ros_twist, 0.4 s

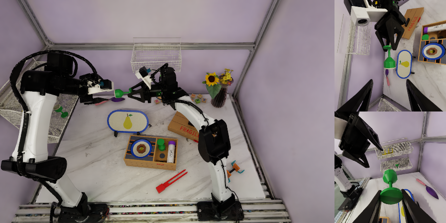R 423 88 348, -2 100 -8, 99 1 -16, 39. L 375 183 402, 52 -52 -68, -81 -4 -59, 64. Camera -125 -61 881, 63 -2 -77, -2 -100 0

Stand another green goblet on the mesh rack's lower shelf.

right_twist: {linear: {x: 0.000, y: 0.000, z: 0.002}, angular: {x: 0.01, y: 0.01, z: 0.00}}
right_gripper: {position: 0.029}
left_twist: {linear: {x: -0.002, y: 0.001, z: 0.001}, angular: {x: 0.01, y: -0.01, z: 0.01}}
left_gripper: {position: 0.065}
